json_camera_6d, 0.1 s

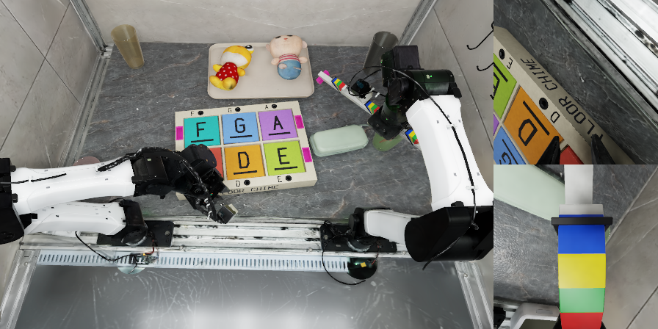R 357 -101 738, 34 12 93, 69 -71 -16, 14. L -65 75 790, 52 26 81, -62 77 16, 24. Camera 840, 1 -45 -89
{"right": {"position": [0.357, -0.101, 0.738], "rotation": [-0.643, -0.694, 0.324, 0.686, -0.710, -0.160], "gripper": 0.014}, "left": {"position": [-0.065, 0.075, 0.790], "rotation": [0.580, 0.588, -0.563, -0.624, 0.765, 0.156], "gripper": 0.024}}

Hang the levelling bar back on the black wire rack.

{"right": {"position": [0.424, -0.130, 0.700], "rotation": [-0.463, -0.821, 0.335, 0.712, -0.569, -0.411], "gripper": 0.000}, "left": {"position": [-0.065, 0.075, 0.790], "rotation": [0.580, 0.588, -0.563, -0.624, 0.766, 0.156], "gripper": 0.024}}
